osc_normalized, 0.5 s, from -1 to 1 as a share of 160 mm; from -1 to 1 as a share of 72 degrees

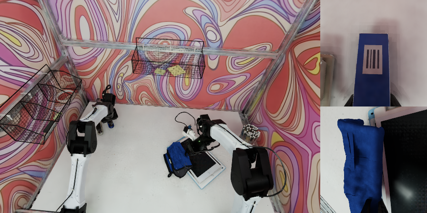R 334 -141 91, -9 46 -88, 44 -78 -45, 10. L 585 363 20, 39 29 -87, 54 -84 -3, 35. Camera -86 -20 856, 70 4 -71, 8 -100 2

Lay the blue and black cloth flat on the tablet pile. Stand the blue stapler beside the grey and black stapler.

[0.258, -0.425, -0.082, 0.003, -0.001, -0.003, 1.00, 0.000, 0.009, -0.023, 0.002, -0.007, 0.006, -0.29]
